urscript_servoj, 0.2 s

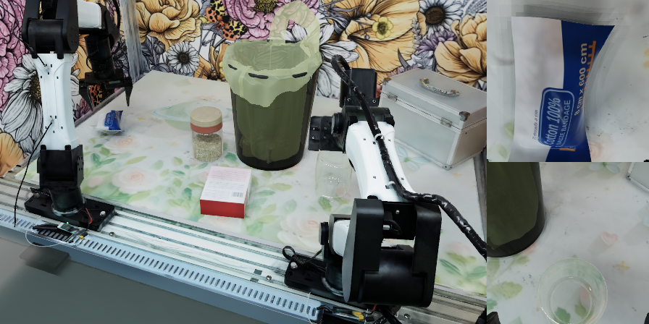R joints 15 33 33 -37 0 0, 228 -243 182, 77 21 -60, 26 -97 -1, 93. L joints 19 111 88 -68 1 -18, 345 418 86, 0 -1 -100, 60 -80 1, 94. Camera -580 -327 668, 77 29 -57, 35 -94 0
servoj([0.2693, 0.5741, 0.5790, -0.6475, -0.0068, 0.0076]) # right
rq_move(4) # right
servoj([0.3279, 1.9418, 1.5404, -1.1833, 0.0172, -0.3115]) # left
rq_move(3) # left

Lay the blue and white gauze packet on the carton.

rq_move(1) # right
servoj([0.3292, 1.9453, 1.5363, -1.1831, 0.0091, -0.3051]) # left
rq_move(1) # left
